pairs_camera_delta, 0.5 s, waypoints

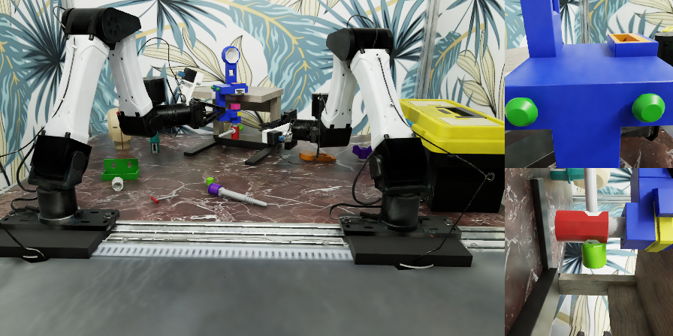R 32 -114 1140, -90 -10 43, -4 -95 -31, 11. L -89 -155 1088, 90 -16 40, 43 28 -86, 26. Camera 354, 0 -95 -32

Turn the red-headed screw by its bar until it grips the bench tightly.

R: position x=+0 y=+0 z=+0 rotation rx=-0.2 ry=+0.0 rz=+0.0 grip=-1 | L: position x=-9 y=+1 z=-13 rotation rx=-0.7 ry=-9.4 rz=-2.0 grip=-26
